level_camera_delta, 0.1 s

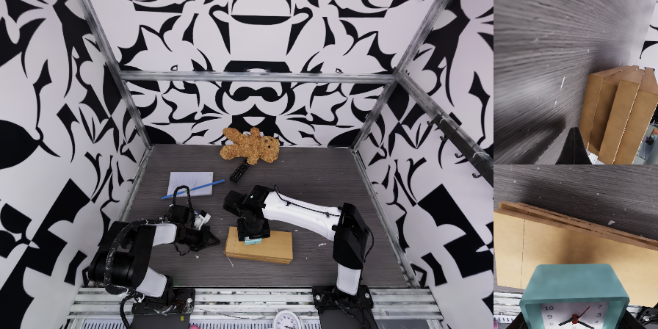R 41 768 303, 1 100 -1, 99 0 15, 60. L -94 865 317, 80 59 6, 59 -81 5, 0. Camera 885, 2 77 64, 100 -3 0

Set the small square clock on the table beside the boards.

R527499526500490500489
